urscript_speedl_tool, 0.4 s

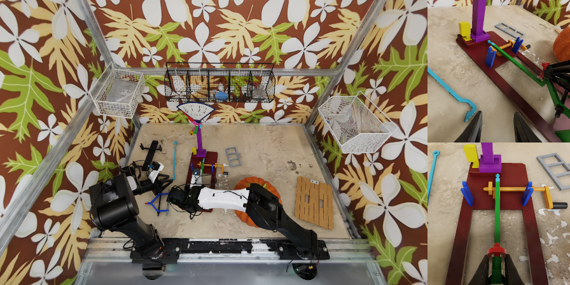R -73 812 384, 7 64 77, 100 0 -10, 18. L -222 804 411, 76 42 49, 63 -27 -73, 35. Camera 881, 0 78 63, 100 0 0

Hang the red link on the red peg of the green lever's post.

speedl(in_tool([0.003, 0.001, -0.002, 0.00, 0.01, 0.01]), a=5) # right
rq_move(165) # right
speedl(in_tool([0.000, 0.000, 0.000, 0.00, 0.00, 0.00]), a=5) # left
rq_move(155) # left
